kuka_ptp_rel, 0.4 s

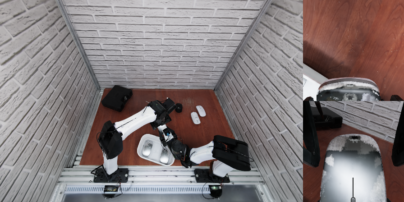R joints 68 95 22 61 43 -5, 246 -13 134, 90 40 -16, 42 -88 22, 55. L joints -50 105 97 -66 -8 -76, 278 9 173, 26 -12 -96, 42 -88 22, 79. Camera -111 83 882, 63 -2 -78, 0 -100 2

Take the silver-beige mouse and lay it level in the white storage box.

R: GRIP(40.8)
L: PTP_REL {A1 0.00, A2 0.19, A3 0.01, A4 0.11, A5 0.00, A6 0.00}
L: GRIP(78.9)
